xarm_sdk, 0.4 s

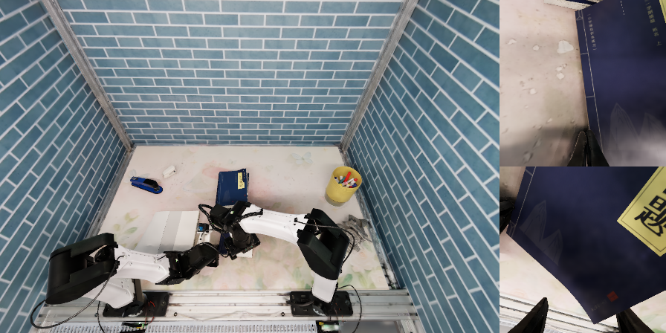R 157 -44 66, -5 -4 -100, 49 -87 1, 65. L 187 59 14, 62 -37 -69, -19 -93 33, 0. Camera -134 -58 887, 64 -1 -77, -1 -100 1
right.set_servo_cartesian([156.9, -44.1, 65.6, 179.4, 3.4, 29.3])
right.set_gripper_position(589)
left.set_servo_cartesian([186.9, 59.5, 14.2, 154.5, -40.2, 5.6])
left.set_gripper_position(0)

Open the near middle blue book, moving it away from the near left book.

right.set_servo_cartesian([161.4, -21.1, 91.2, 186.9, -6.2, 18.1])
right.set_gripper_position(595)
left.set_servo_cartesian([182.3, 58.0, 11.3, 150.5, -36.4, 10.6])
